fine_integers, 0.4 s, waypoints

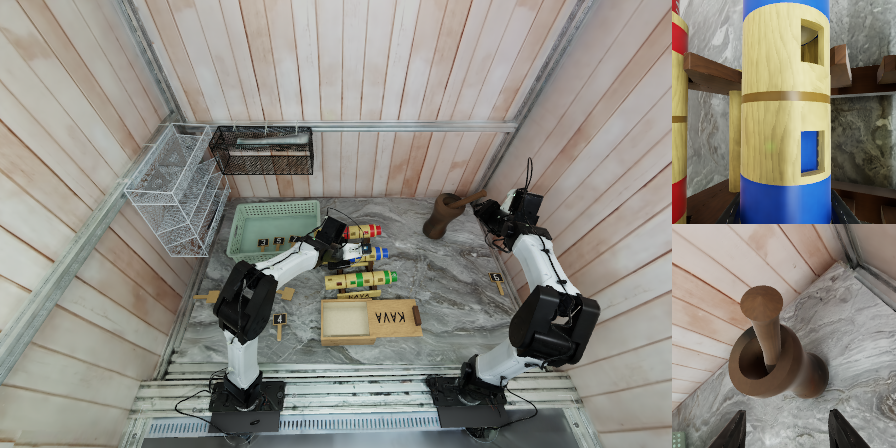R 464 -421 242, 83 0 -55, -39 -72 -58, 49. L 398 15 101, 40 -44 -80, -91 -7 -41, 46. Camera -118 62 904, 63 -1 -77, -2 -100 0
46438,-42059,24242,-23088,9392,-12408,4942,39781,1496,10134,20662,-21253,9772,4571

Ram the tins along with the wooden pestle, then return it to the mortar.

46550,-42706,27036,-22703,9138,-13691,4980,39783,1496,10134,20668,-21243,9784,3418
